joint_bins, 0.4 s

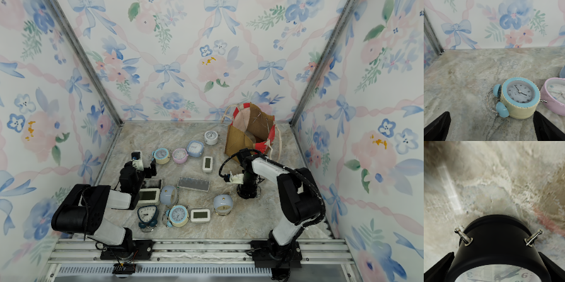R joints 20 98 58 -51 0 -60, 263 -213 30, -2 -1 -100, 98 -18 -1, 90. L joints -3 89 16 58 -4 2, 376 298 105, 96 3 -27, 2 -100 -4, 92. Camera -120 -42 884, 63 0 -78, 0 -100 0

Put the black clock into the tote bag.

128 128 128 128 128 128 122 128 128 128 128 128 128 255
